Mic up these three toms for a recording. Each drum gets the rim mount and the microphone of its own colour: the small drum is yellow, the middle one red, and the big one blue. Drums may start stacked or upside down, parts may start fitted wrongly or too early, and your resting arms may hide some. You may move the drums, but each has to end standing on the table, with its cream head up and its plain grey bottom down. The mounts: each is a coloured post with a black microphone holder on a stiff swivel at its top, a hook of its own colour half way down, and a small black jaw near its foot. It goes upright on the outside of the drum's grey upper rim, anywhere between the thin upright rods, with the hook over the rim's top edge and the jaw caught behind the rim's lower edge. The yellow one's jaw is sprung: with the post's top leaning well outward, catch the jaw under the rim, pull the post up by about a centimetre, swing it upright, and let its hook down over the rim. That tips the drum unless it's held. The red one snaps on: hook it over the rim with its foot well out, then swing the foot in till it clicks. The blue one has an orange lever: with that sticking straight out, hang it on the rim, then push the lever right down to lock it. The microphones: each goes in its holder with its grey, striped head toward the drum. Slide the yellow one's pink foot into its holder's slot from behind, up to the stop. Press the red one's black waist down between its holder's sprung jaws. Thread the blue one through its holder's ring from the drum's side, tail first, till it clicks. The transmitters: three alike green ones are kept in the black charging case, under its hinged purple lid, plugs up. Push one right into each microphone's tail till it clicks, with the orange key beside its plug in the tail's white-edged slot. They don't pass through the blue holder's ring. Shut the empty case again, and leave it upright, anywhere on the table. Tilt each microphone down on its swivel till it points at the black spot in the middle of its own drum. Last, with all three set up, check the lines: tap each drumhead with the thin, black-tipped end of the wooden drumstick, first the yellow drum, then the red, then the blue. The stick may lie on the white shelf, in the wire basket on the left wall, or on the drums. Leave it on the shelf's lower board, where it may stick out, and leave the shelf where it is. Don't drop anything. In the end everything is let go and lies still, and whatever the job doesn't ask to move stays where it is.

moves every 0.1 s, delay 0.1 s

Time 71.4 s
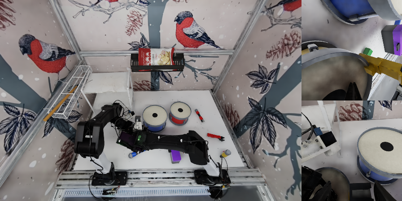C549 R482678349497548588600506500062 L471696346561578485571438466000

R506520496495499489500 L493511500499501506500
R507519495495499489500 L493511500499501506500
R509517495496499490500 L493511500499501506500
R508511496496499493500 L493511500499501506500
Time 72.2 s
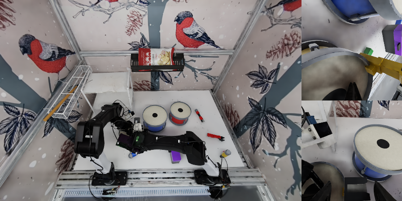C549 R483680346501550586600497501062 L470696346558580485573441465000

R501501493 L497480500500500503500
R502501498 L500479500
R501501499 L501479499
L502478498
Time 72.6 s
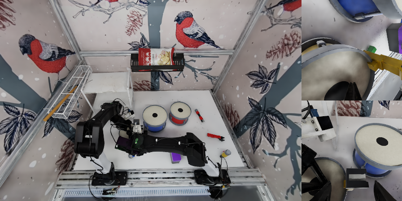C549 R484680344501551586600496501062 L468694346555582485575444465000

L503477499
L503476499
L503475499
L503477499
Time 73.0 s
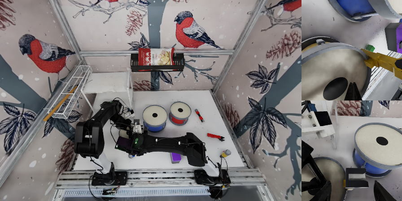C549 R484680344501551586600496501062 L468692346554582484575444465000

L503479499
L503481499
L503483499
L503483499
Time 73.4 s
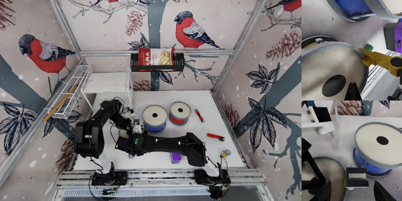C549 R484680344501551586600496501062 L468691346554582483575444466000

L503483499
L503485500
L503489499
L503494499
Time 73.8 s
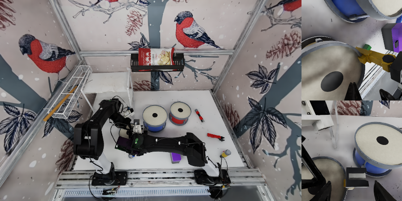C549 R484680344501551586600496501062 L468687346554583486575444464000

L502498499
L502499501
L502499501
L502500501
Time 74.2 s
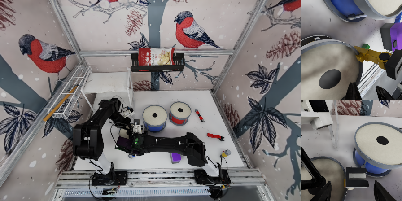C549 R484680344501551586600496501062 L469686346555582485575444465000

hold
hold
hold
hold
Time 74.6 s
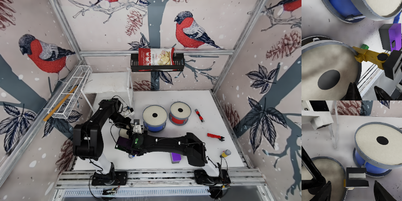C549 R484680344501551586600496501062 L469686346556582485574443465000

R503494492500499500500
R506490484499498500500
R521489482497493499500
R535489484494489498500
R539487490493488499500
R534484497493487502500 L503495496
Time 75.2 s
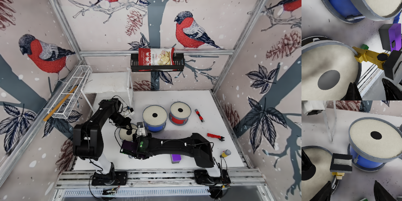C549 R494680338497556583599490510062 L469686346556582485574443465000

R532490500493485502500 L506490490499500499500
R534499502492485499500 L507486487
R533499501492484499500 L513484474499498498500
R531498500492482500500 L518486464498497497500
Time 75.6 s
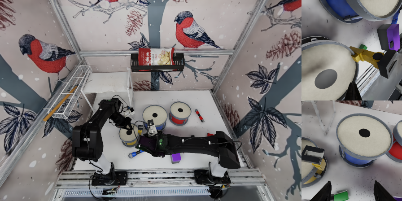C549 R508678339489563577597490522062 L471683345556582487574443465000

R531498499492482500500 L520490458496496496500
R531498499492482500500 L522494459496496496500
R529499499492482500500 L523498462496494495500
R530501497492481499500 L525499462496494495500
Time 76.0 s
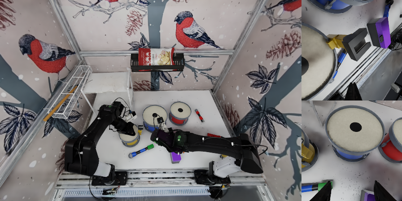C549 R521677339480569569593491535062 L478680331560579487573440467000

R517502496494485500500 L517500475497494496500
R517501496494484500500 L518500478497494496500
R522503496493483499500 L521502476496493495500
R532505495492482498500 L526504467496493495500
